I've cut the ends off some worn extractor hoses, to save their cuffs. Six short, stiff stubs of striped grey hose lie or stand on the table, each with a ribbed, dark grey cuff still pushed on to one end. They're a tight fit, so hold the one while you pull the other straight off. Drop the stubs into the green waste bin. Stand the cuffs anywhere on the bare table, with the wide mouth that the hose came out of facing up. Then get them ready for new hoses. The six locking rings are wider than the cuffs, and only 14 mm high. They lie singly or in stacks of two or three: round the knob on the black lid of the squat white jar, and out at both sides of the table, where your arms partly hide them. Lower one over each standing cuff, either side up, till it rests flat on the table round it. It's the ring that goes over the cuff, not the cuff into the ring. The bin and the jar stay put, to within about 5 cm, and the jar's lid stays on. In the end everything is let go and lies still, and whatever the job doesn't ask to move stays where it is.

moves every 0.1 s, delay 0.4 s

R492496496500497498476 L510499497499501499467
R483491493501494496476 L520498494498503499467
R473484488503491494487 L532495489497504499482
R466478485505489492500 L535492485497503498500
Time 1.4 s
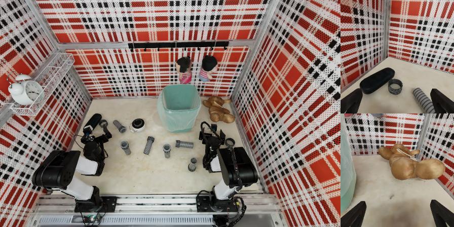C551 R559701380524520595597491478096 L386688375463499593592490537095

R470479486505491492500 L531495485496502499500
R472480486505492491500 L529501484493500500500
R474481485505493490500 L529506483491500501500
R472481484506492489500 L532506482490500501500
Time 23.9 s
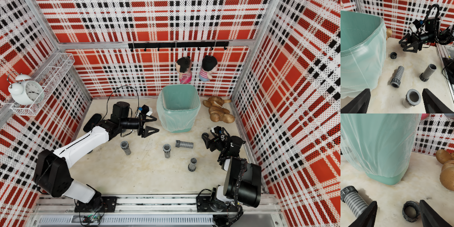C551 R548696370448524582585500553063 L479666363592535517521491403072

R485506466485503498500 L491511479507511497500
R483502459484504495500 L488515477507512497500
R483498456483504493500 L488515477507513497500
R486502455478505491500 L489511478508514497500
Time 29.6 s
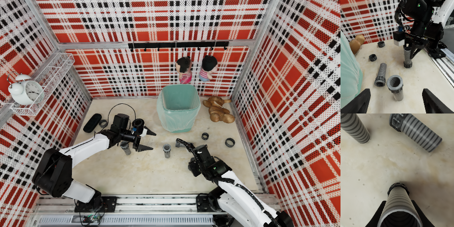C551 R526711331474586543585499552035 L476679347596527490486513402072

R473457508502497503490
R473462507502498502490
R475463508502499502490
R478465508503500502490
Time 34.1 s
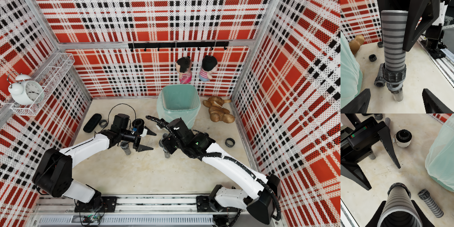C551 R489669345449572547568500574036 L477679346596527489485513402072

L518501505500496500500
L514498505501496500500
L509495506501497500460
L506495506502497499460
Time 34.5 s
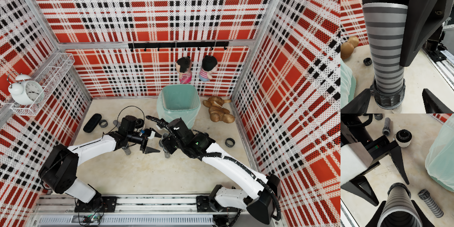C551 R489669345449572547568500574036 L486682344595527486482512402072

L503496505501498499460
R502499502 L502497501501499499460
R501499502 L502497501500499499460
R501500502 L502497501501499499460
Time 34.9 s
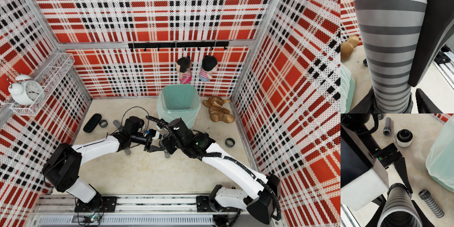C551 R488670344448572546567500574036 L490682345595529489485512402044

R502494500 L501499501
R503488498 L501501501
R504482497 L500504500
R504478495 L498509500
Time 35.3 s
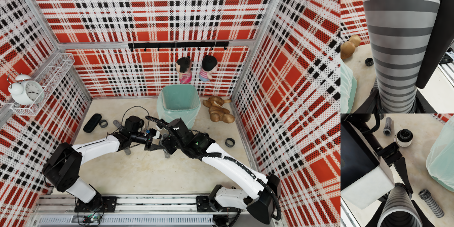C551 R488669344448572547567500574036 L490682346595529490486512402044

R504477495 L496513500
R504478494 L495517500497500502490
R504481495 L495520500496500503490
R503483494 L494522499496499504490
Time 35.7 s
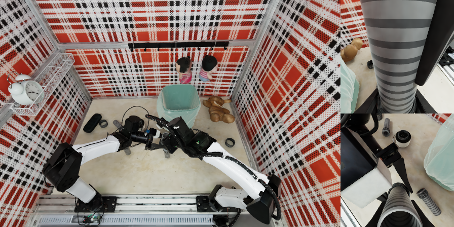C551 R489667344450572548568499573036 L491680346596526490486515402044

R506485493 L494519488496497503490
R508486493496500498490 L493515478497495502490
R511485505497502499490 L500515470497490502490
R513486517497503500490 L508507466499487500490
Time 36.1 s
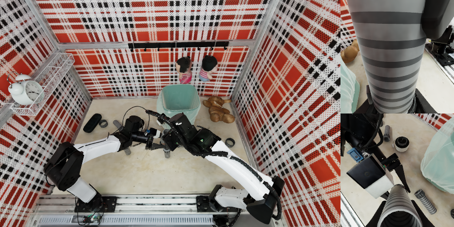C551 R490658344448570550568499573035 L491681346596526490486515402044

R513491521498503500490 L511502473501485499490
R511493523498501499490 L516507485500483499490
R510493523498500499490 L521511495500481499490
R510490527498500500490 L527516496499480499490
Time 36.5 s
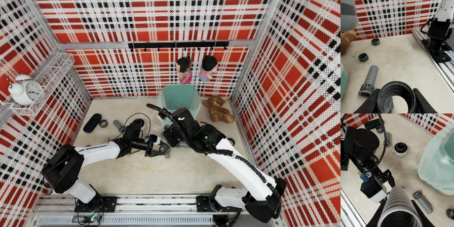C551 R491650346448568552570499572035 L491689338595530491488508401044

R507495517 L518516501499483500490
R506496515498498500490 L518520507498482500490
R507495518498498500490 L521519510499482500490
R508491526498499501490 L528523510498481500490
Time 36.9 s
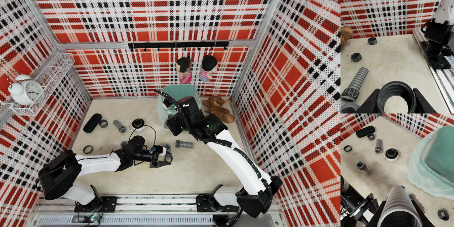C551 R495645357450566556574499567035 L498692328595530500498507400044

R507495519 L523515507499486500490
R506499518498499500490 L525507516501484498490
R507500519498499500490 L527505522501483497490
R508496527498500501490 L533512524500482498490
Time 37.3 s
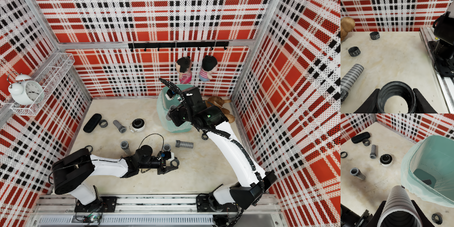C551 R499639367451564559577499564035 L507703324593535511511503401044

R507499521 L523511518500486499490
R506503522498499501490 L516511521500486499490
R507506524497499501490 L513508526500486499490
R508504530498499501490 L516510529500486499490
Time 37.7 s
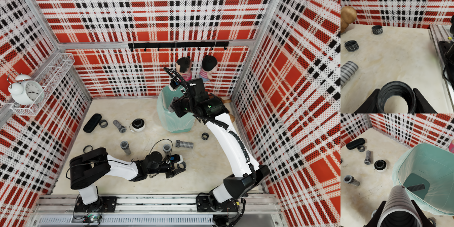C551 R502636377452562562579499562035 L517708327591536521522502402044

R510508536499500501490 L511514522500489499490
R509513535498500501490 L503518515500492499490
R507514534499500501490 L499518510500494499490
R506513535 L499515508501496499490
